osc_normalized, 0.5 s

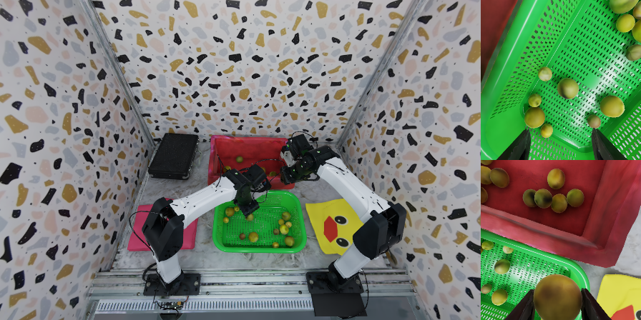R 347 -144 213, 32 15 -93, 28 -96 -6, 42. L 258 22 143, 17 -17 -97, -85 -52 -5, 60. Camera -121 69 891, 64 -2 -77, -1 -100 2

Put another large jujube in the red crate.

[0.072, -0.025, 0.014, 0.005, -0.027, -0.007, 0.23, -0.031, -0.034, -0.057, 0.006, -0.006, -0.005, -0.29]
